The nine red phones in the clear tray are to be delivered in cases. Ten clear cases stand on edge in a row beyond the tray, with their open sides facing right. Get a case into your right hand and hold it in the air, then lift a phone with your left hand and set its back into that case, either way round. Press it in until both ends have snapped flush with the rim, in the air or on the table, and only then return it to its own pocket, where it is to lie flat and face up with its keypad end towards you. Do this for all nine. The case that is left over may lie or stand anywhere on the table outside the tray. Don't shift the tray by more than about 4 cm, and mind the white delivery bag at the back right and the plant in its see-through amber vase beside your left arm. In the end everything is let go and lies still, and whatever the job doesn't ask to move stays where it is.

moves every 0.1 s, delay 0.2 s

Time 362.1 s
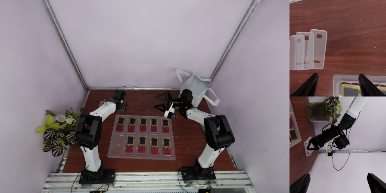C549 R522664373400500498500400502094 L451705396490583555598518492069

L466492533506505506500
L469494530506504506500
L473495528505504505500
L481492523505504504500
L489496517505503502500
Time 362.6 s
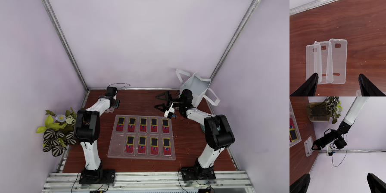C549 R522664373400500498500400502094 L437706405485581556596524490069

L496499512504503502500
L499503510503502501500
L499506508
L499506506
L499505505502501501500
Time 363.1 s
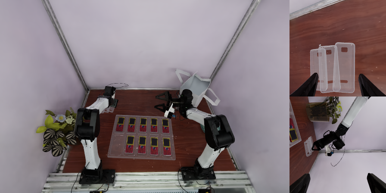C549 R522664373400500498500400502094 L433709408484581557595527488069

L499506504
L499508504
L499507503501501501500
L499504503
L499500504
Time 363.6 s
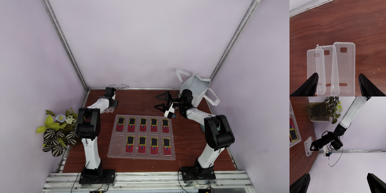C549 R522664373400500498500400502094 L433712409484581556595528487069

L499498504
L499498504
L499498504
L499499503
hold
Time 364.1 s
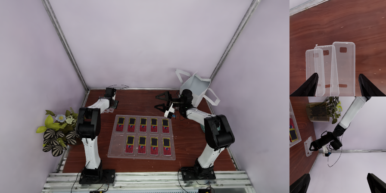C549 R522664373400500498500400502094 L433713409484581556595528487069

hold
hold
hold
hold
L499509498498500500500
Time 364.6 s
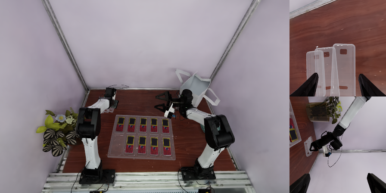C549 R522664373400500498500400502094 L433712410484580558595529487069

L499515498496500500500
L498515498496500500500
L498515497496500500500
L499510498
L499508498498500500500
L499509498497500500500
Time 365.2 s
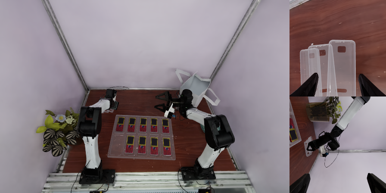C549 R522664373400500498500400502094 L433718409484582554595528485069

L499508498
L499507499
L499506499498500499500
L499506499
L500505499
